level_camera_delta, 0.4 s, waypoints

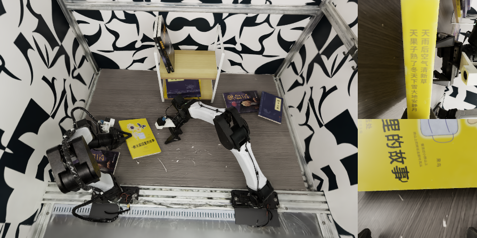R -66 884 420, -70 60 -39, -44 7 90, 90. L -224 817 379, 78 48 39, 43 -88 22, 12. Camera 904, 1 86 50, 100 -2 0

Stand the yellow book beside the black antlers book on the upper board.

R500474502504499503501 L503482502505500490488
